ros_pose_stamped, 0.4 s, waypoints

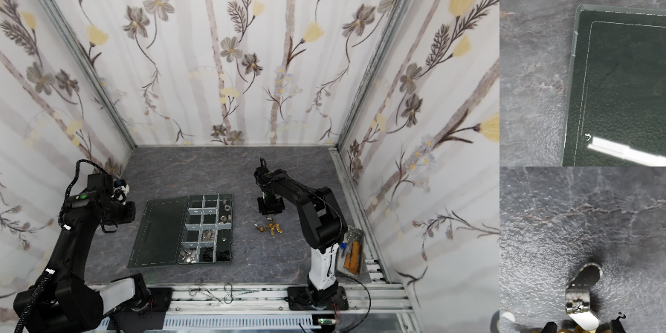R 308 -158 44, -1 -1 -100, 13 -99 1, 32. L 238 365 162, 32 5 -95, 16 -99 0, 20. Camera -130 -74 887, 64 0 -77, -1 -100 0
right_pose: {position: {x: 0.3084, y: -0.1579, z: 0.0436}, orientation: {x: 0.998, y: 0.067, z: -0.004, w: 0.006}}
right_gripper: {position: 0.0315}
left_pose: {position: {x: 0.2384, y: 0.3649, z: 0.1620}, orientation: {x: -0.983, y: -0.079, z: -0.164, w: 0.013}}
left_gripper: {position: 0.0203}

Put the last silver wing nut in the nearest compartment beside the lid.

right_pose: {position: {x: 0.3091, y: -0.1544, z: 0.0221}, orientation: {x: 0.998, y: 0.058, z: -0.009, w: 0.005}}
right_gripper: {position: 0.0326}
left_pose: {position: {x: 0.2384, y: 0.3651, z: 0.1618}, orientation: {x: -0.983, y: -0.079, z: -0.164, w: 0.013}}
left_gripper: {position: 0.0199}
